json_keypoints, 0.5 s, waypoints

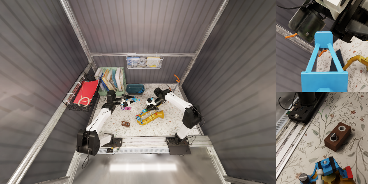R 221 -29 219, -39 80 -47, 92 38 -11, 12. L 280 99 300, 21 -97 -10, -63 -5 -78, 31. Camera -125 54 897, 63 0 -77, -1 -100 -1
{"right": {"points": [267.8, -124.8, 274.6, 206.3, -35.6, 220.5, 235.9, -23.2, 217.0]}, "left": {"points": [255.1, 215.7, 312.2, 264.1, 97.7, 280.1, 296.2, 100.4, 319.9]}}

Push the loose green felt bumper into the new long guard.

{"right": {"points": [268.6, -124.3, 278.6, 213.0, -32.4, 224.1, 231.3, -24.7, 222.1]}, "left": {"points": [210.9, 191.5, 289.6, 228.1, 78.7, 251.3, 238.5, 76.3, 268.2]}}
